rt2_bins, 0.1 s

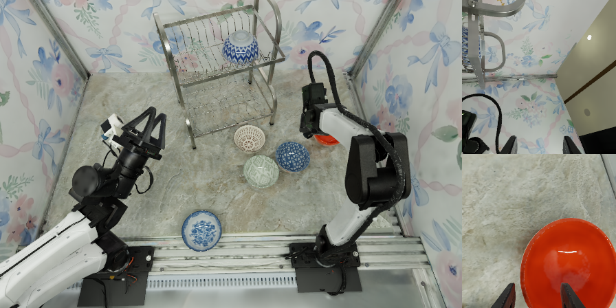R 413 -340 82, 42 -38 -82, -31 -92 26, 39. L 251 137 369, 78 -48 40, -27 32 91, 37. Camera -105 -19 836, 48 -2 -88, -2 -100 1

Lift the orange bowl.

0 129 128 126 128 128 128 150 128 128 128 128 128 128 151
